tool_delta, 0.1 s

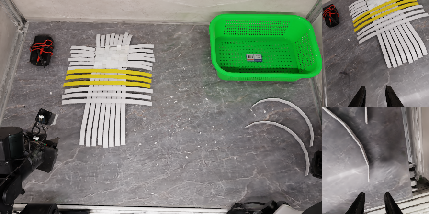R 480 797 137, 8 100 2, 93 -6 -36, 28. L -293 687 204, 8 76 65, 93 18 -32, 28. Camera 859, 1 92 40, 100 -1 0

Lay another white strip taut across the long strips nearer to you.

R505491517506501503501 L500500500500500500501
